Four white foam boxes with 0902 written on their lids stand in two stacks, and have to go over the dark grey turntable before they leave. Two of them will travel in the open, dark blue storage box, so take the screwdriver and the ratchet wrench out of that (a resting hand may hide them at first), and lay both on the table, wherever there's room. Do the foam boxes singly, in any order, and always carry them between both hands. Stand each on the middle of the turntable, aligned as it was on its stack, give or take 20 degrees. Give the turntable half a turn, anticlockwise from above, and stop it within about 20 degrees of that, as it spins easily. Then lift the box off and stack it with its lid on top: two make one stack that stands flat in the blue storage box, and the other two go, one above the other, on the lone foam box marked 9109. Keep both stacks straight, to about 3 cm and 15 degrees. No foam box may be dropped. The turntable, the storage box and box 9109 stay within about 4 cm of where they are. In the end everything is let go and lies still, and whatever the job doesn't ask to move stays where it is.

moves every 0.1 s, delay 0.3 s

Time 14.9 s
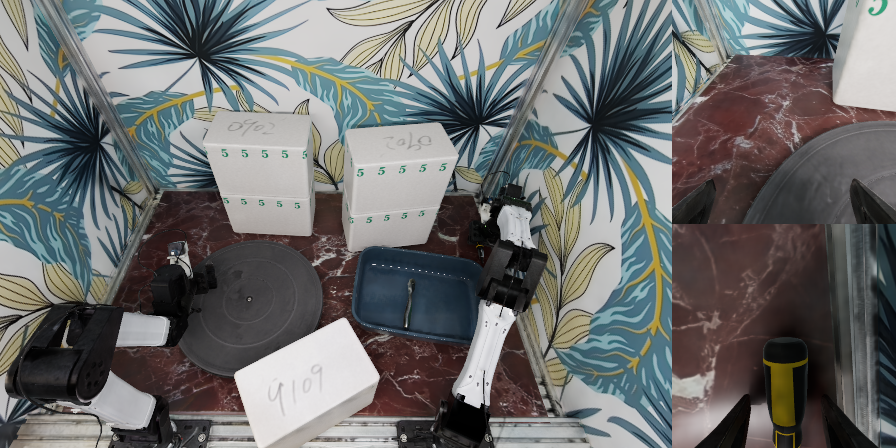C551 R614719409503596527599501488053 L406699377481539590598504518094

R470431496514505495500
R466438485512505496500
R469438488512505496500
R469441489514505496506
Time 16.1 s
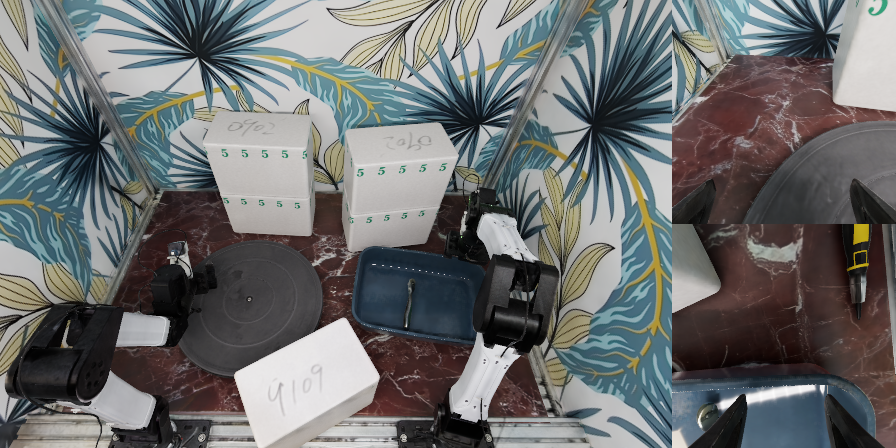C551 R586700381507597523597499476059 L406699377481539590598504518094

R467478490514505497500
R467481489515505497500
R467482490515505498500
R468484490514504499500
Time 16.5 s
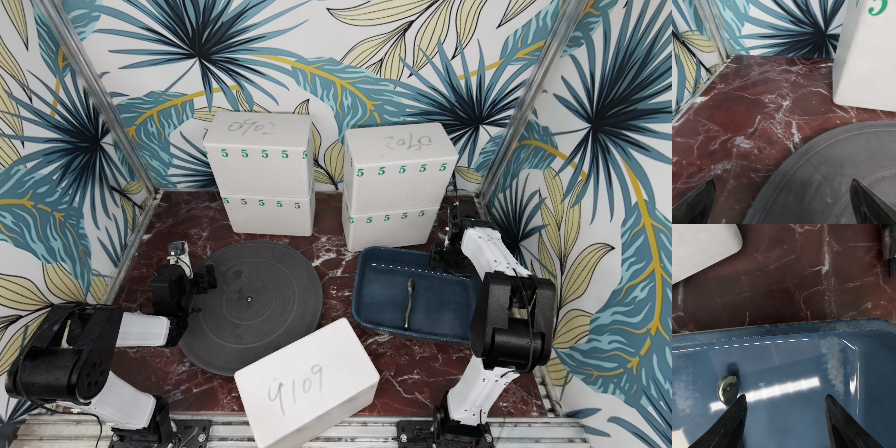C551 R575701373509597523597498474059 L406699377481539590598504518094

R471484493514504499500
R474484493514503500500
R478483496514503500500
R486478503514503500500
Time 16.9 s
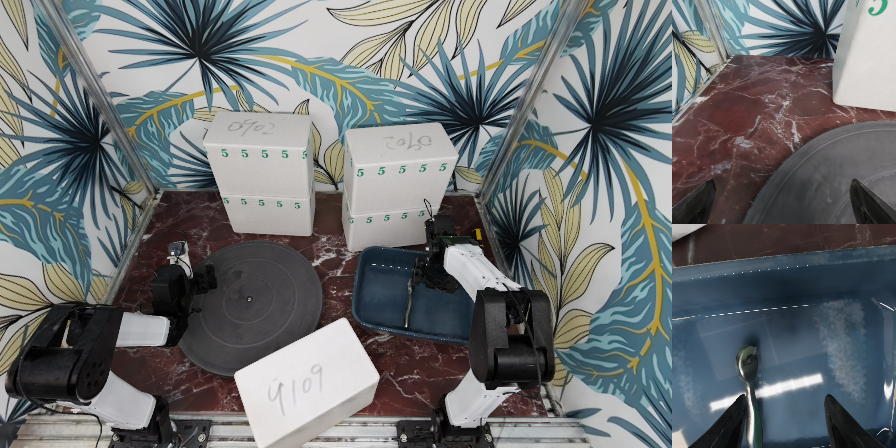C551 R565705365511597523596496473059 L406699377481539590598504518094

R488478506513502500500
R488478506513501500500
R487480503512501501500
R487479503512501501500
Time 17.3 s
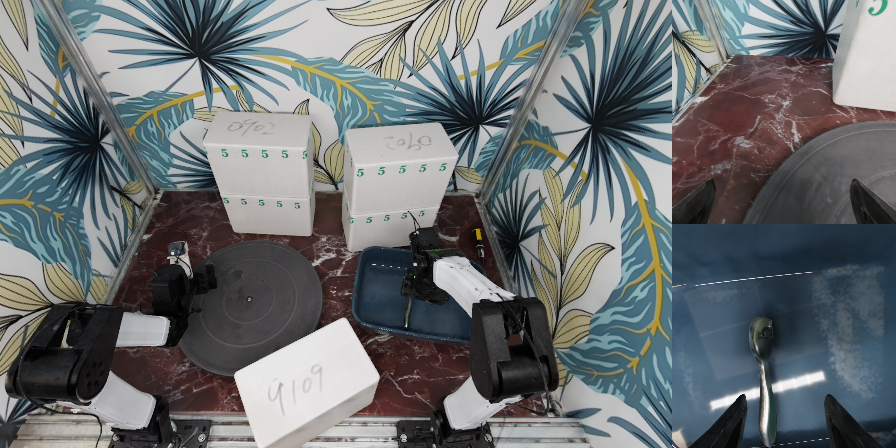C551 R559708359511597524596495473059 L406699377481539590598504518094

R489479505512501501500
R490479505512500501500
R490479505512500501500
R490479505512500501500
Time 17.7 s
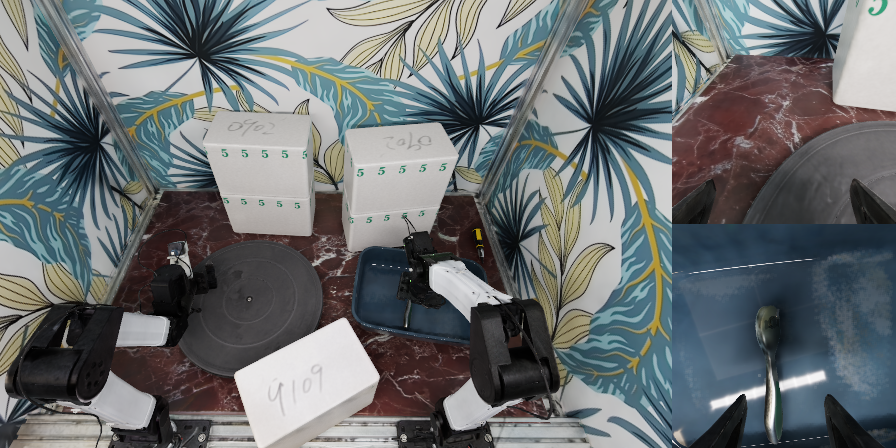C551 R556709357511597524596495473059 L406699377481539590598504518094

R490478507512501501500
R492477509512501501500
R494476510512501501500
R495476511512501501500
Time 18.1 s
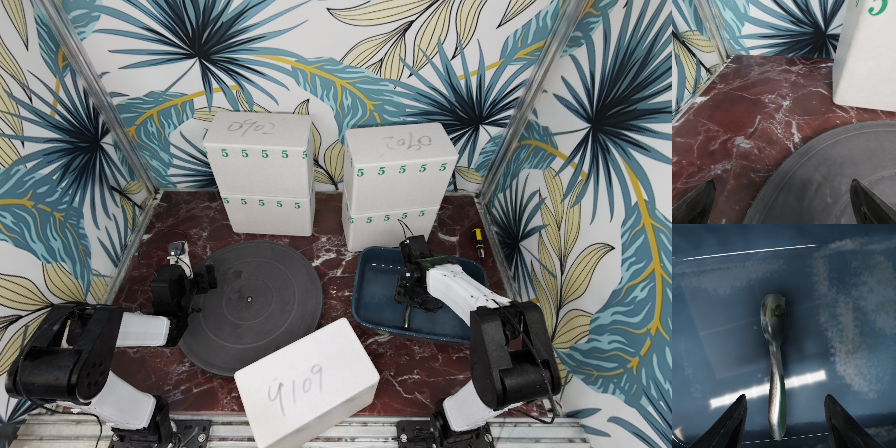C551 R555710355511597523596495474059 L406699377481539590598504518094

R495476511512501501500
R495476511512501501500
R496479509510500501500
R498485507507500500500
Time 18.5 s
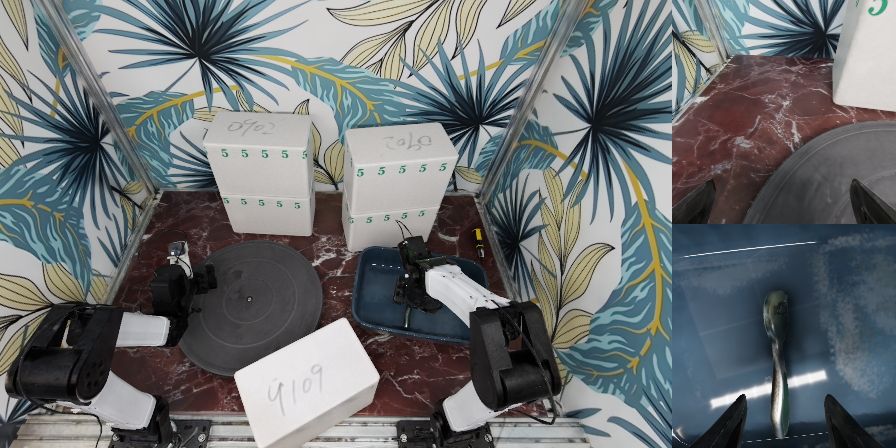C551 R554710355511596524596495474059 L406699377481539590598504518094

R500493503504500500500
R500498501
hold
hold
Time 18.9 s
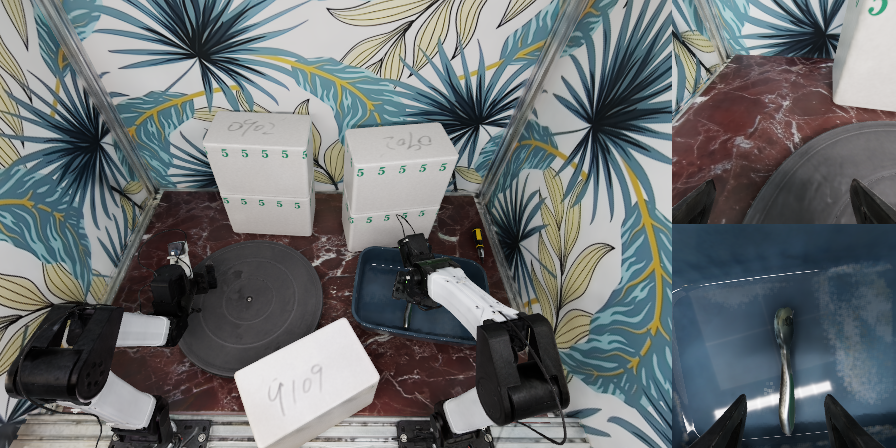C551 R553705358511594532596498473059 L406699377481539590598504518094

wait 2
R500512501500497501500
R501523501500494501500
R501523501500494501500
R498523503499494502500
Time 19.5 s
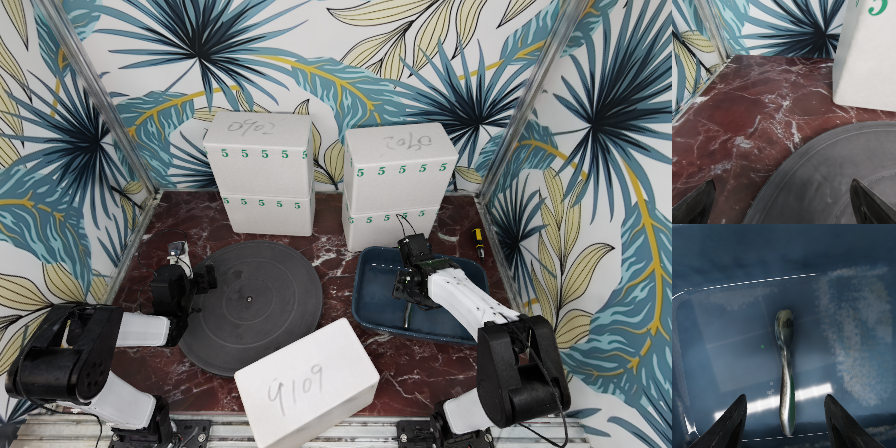C551 R553704358511594534596499473059 L406699377481539590598504518094

R497521506499496502500
R497522504498497502500
R498521502498497502500
R499519501498497502500
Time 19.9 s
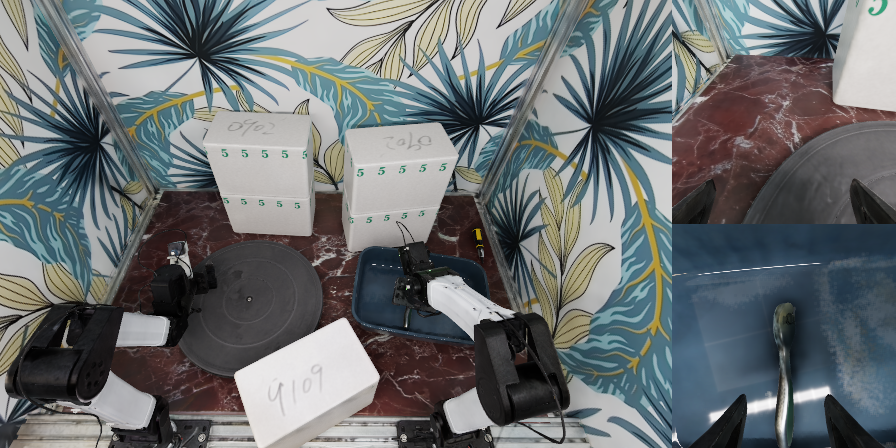C551 R553710357510593535597499477059 L406699377481539590598504518094

R499516501498498502500
R499515501498498501500
R498515501497498501500
R499516500497498501500
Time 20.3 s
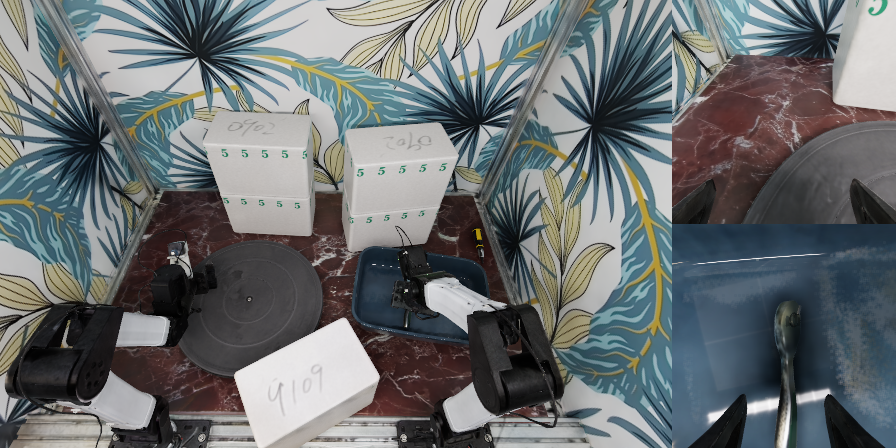C551 R553715357509593535597499478059 L406699377481539590598504518094

R499515499497498501500
R499512498497498501460
R499509498497498501460
R499508499497498501460
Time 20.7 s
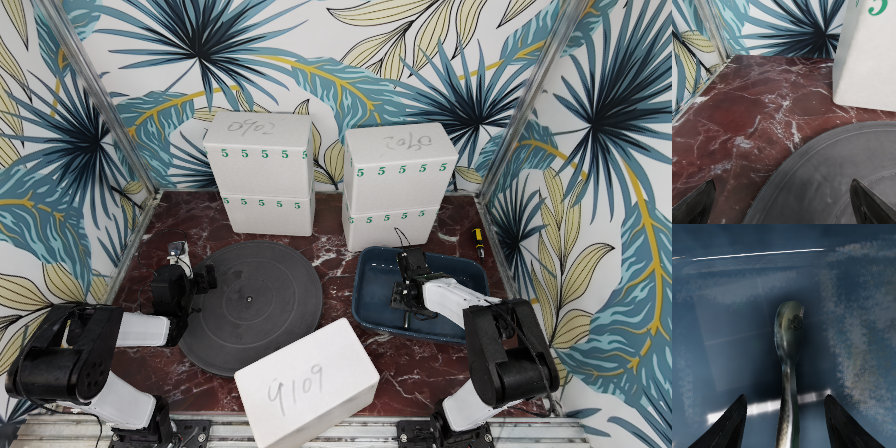C551 R553717358509593534597499478059 L406699377481539590598504518094

R499508498497498501480
R499508498497498501487
R499508498497499501487
R499508498497499501488
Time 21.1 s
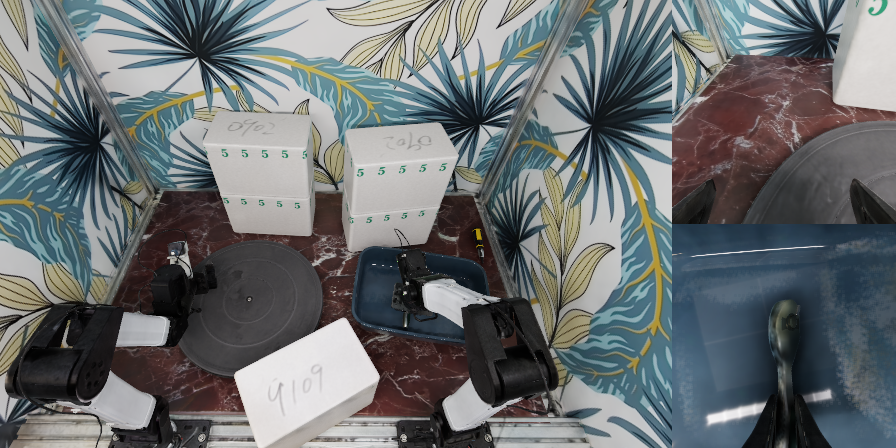C551 R553718358509593535598499478014 L406699377481539590598504518094

R500508497497499501490
R500508496497500501490
R500508495496500501490
R500508495496500500490
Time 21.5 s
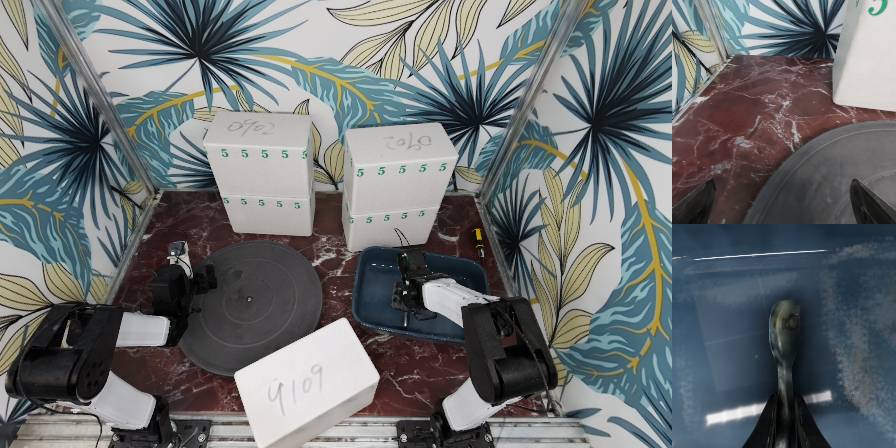C551 R553718359508593535598499479013 L406699377481539590598504518094

R500508494496500500490
R500508494496500500490
R500508493496500500490
R500508493496500500490
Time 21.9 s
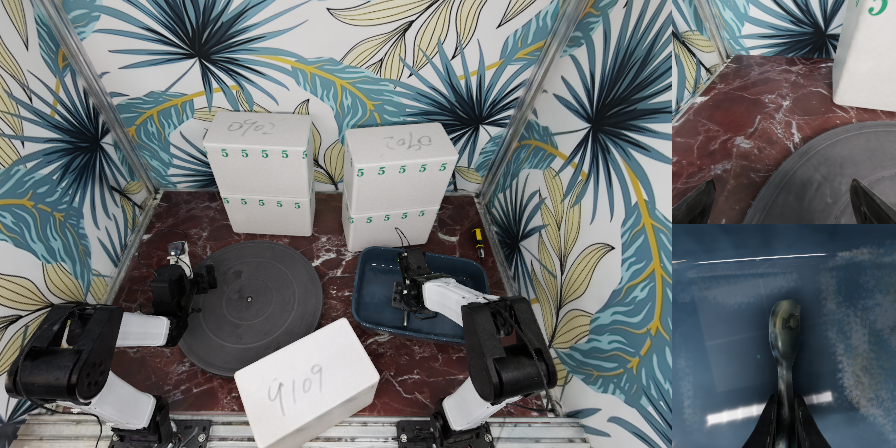C551 R553718359508593536598500479013 L406699377481539590598504518094

R500508493496500500490
R500508493496500500490
R500508493496500500490
R500508493496500500490
R500508493496500500490
R500495493497500500490
R501482493498501499490
R509464496499502499490
R517446500501503499490
R530436515504505500490
R538433527505505500490
R538448529503504500490
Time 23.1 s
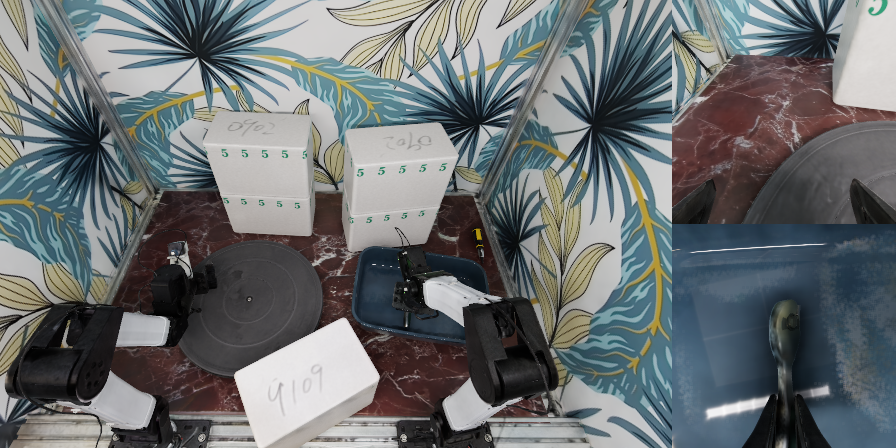C551 R554715357509595531598498478013 L406699377481539590598504518094

R533464526
R527478524498500500490
R516485515
R518482520501500500490
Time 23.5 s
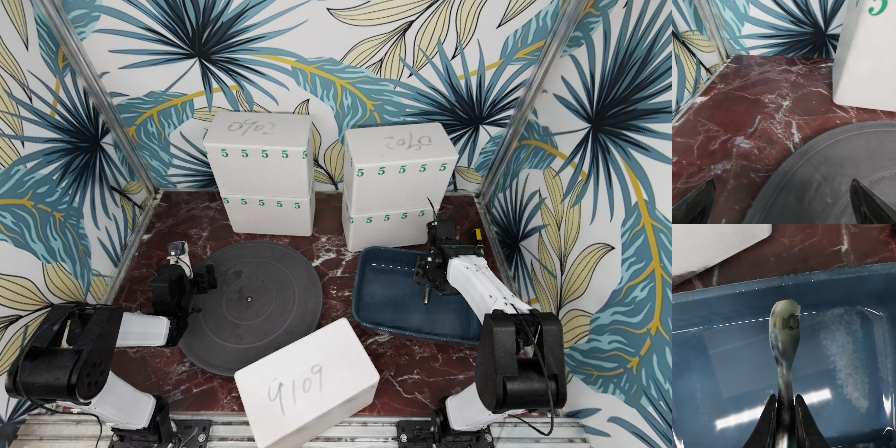C551 R566698367511593536595500470013 L406699377481539590598504518094

R521480525
R527478534503501501490
R522480527504501500490
R521482525503500500490
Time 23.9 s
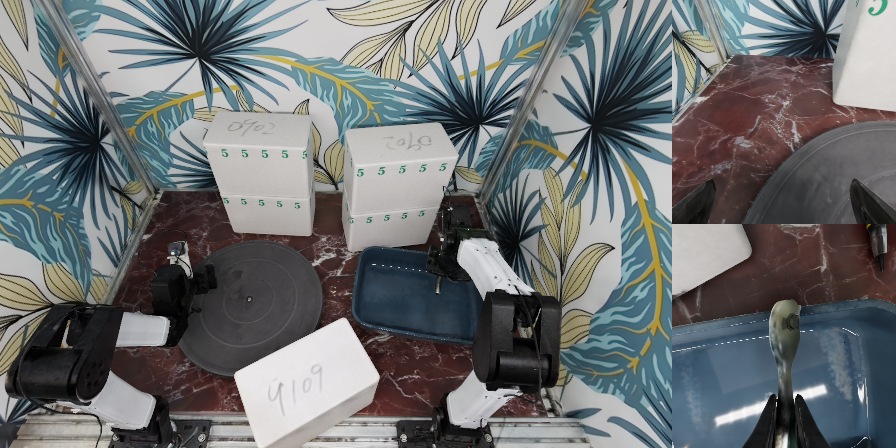C551 R574697372511594531595499469013 L406699377481539590598504518094

R522484525503500500490
R527485534503501501490
R521486526504501500490
R521488525503501500490
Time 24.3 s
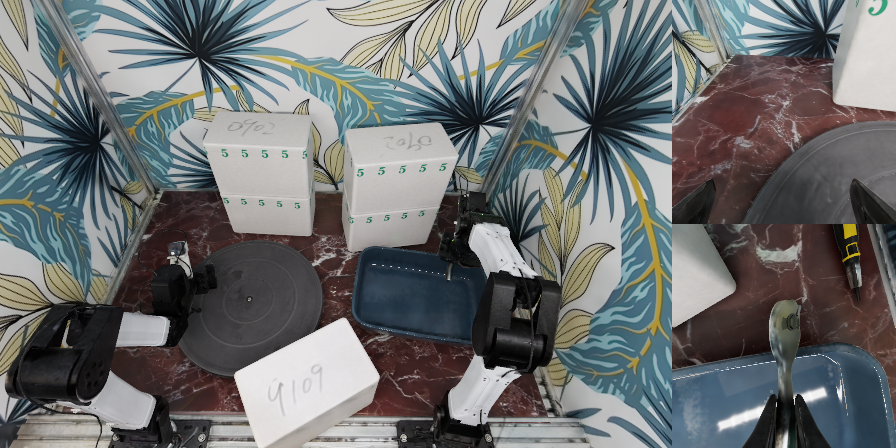C551 R582695380511595531594500466013 L406699377481539590598504518094

R521489527503500500490
R526489536504500500490
R519489527504500500490
R519494525503501500490
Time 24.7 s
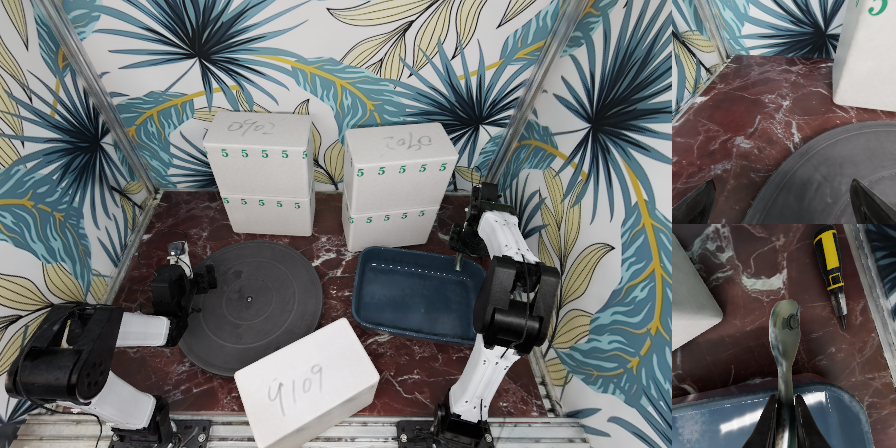C551 R590696388511595530593501464013 L406699377481539590598504518094

R516497528
R519500537504501500490
R514498527503501499490
R509503524
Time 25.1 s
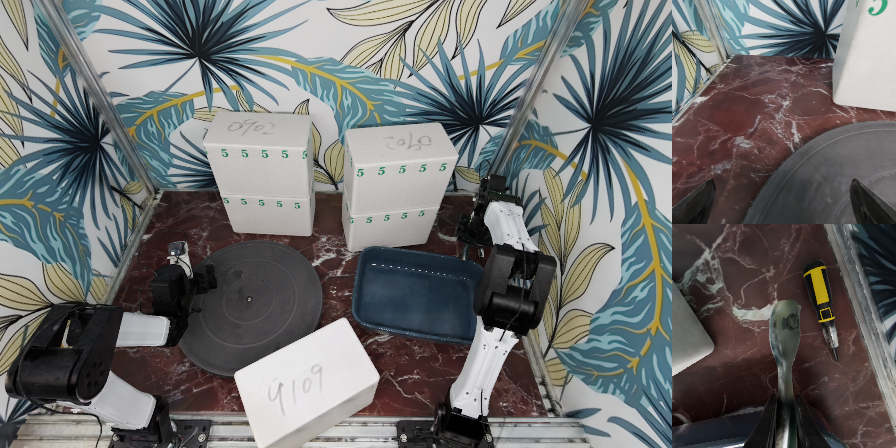C551 R597698397510595530593502463013 L406699377481539590598504518094

R504506526
R503511535503501497490
R502508527502501497490
R497511525502502497490
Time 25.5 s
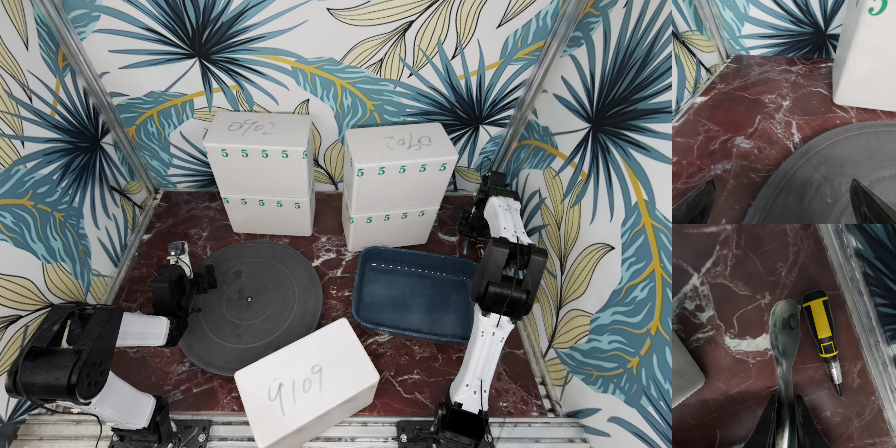C551 R601704406510595530593502462013 L406699377481539590598504518094

R494511526503502496490
R493511531504502495490
R495506526504502496490
R498506516503503497490
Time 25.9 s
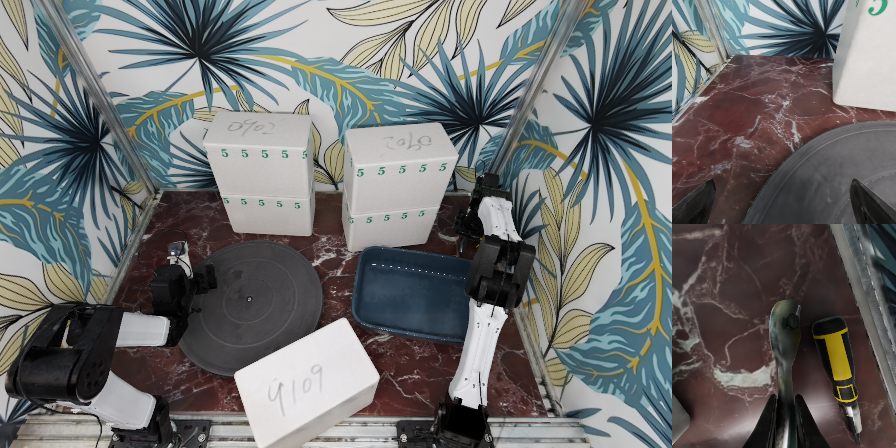C551 R602713413511595529593501462013 L406699377481539590598504518094

R501505507502503498490
R502511502500502499490
R501515501
R501516498
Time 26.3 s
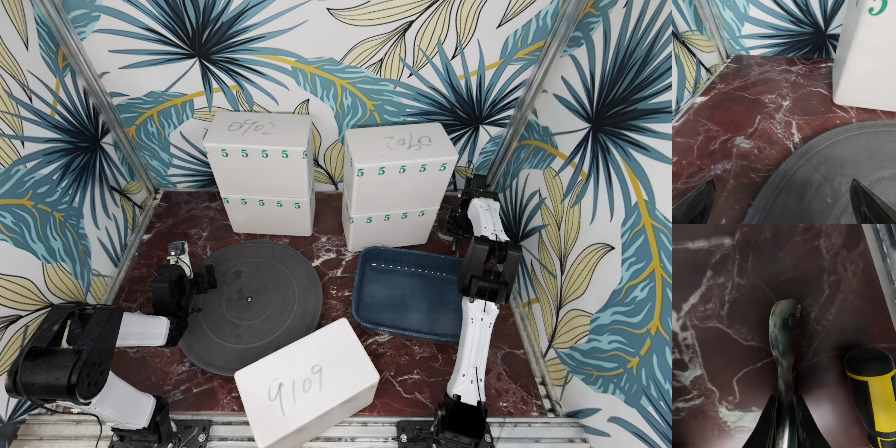C551 R600718419512595530593500463013 L406699377481539590598504518094

R500518496497502500490
R499521494496502501490
R499521494496502501490
R499515495496502500490
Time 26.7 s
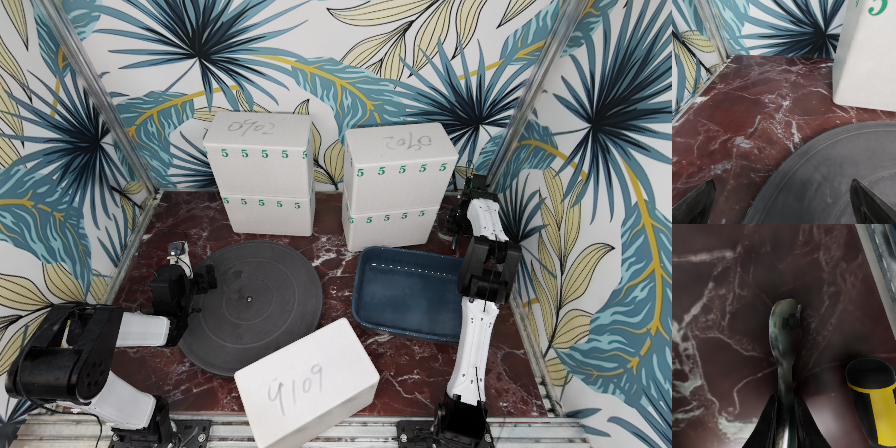C551 R601719421513594533593500463013 L406699377481539590598504518094

R499510495497502500490
R499510495497502500530
R499510494497502500530
R499510495497502500523
R500507495497502500500
R500507495497502500500
R500507495497502500500
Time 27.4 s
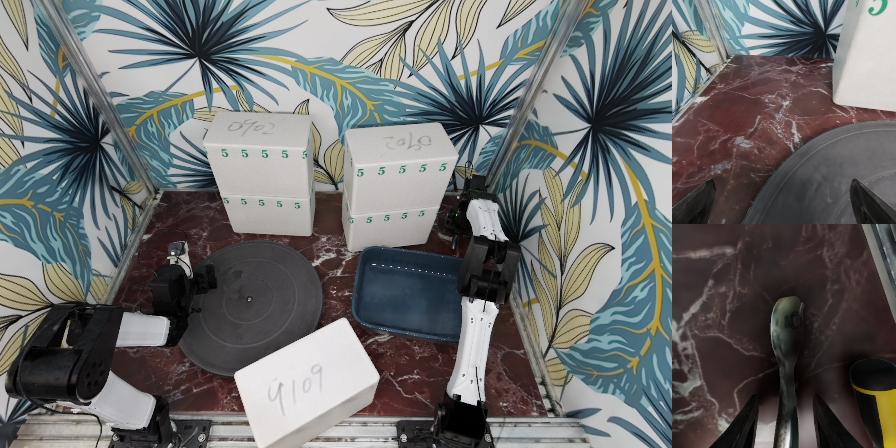C551 R601720421513594533593500463042 L406699377481539590598504518094

R500507495497502500500
R500507495497502500500
R500507495497501500500
R501507496
R501506496
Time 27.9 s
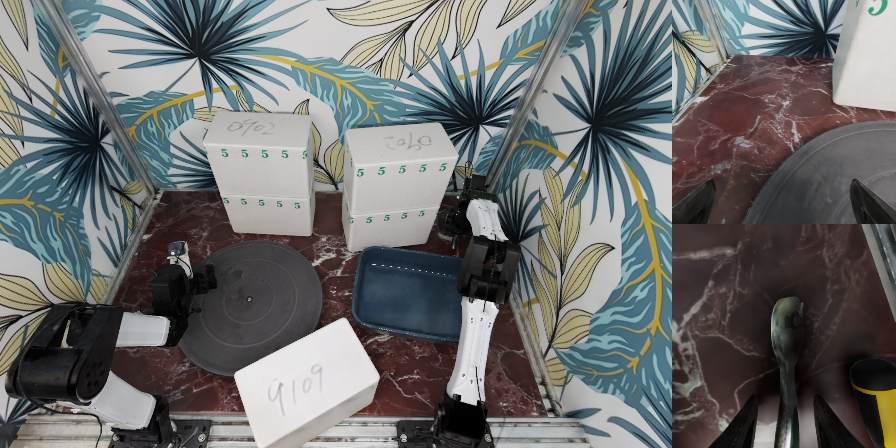C551 R600720421513594533593500462042 L406699377481539590598504518094

R500506497
R499506497
R499506497
R499506497
